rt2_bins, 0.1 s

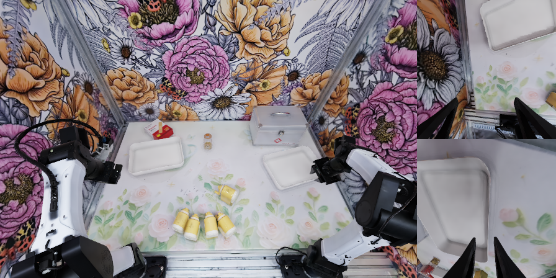R 323 -418 84, 21 6 -97, -94 -27 -22, 30. L 260 427 219, 31 14 -94, -6 -98 -17, 93. Camera -62 58 798, 65 -1 -76, -1 -100 0

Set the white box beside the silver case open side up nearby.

0 128 128 128 128 128 128 173 128 128 128 128 128 128 0
